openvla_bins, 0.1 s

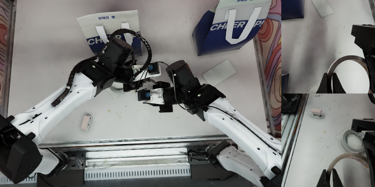R 21 25 653, -73 16 66, -7 -98 16, 12. L 22 -53 666, 70 8 71, 7 98 -18, 11. Camera 773, -1 -17 -99

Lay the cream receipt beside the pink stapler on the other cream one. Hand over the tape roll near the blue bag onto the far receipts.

127 128 127 128 129 127 0 128 129 129 128 127 128 0
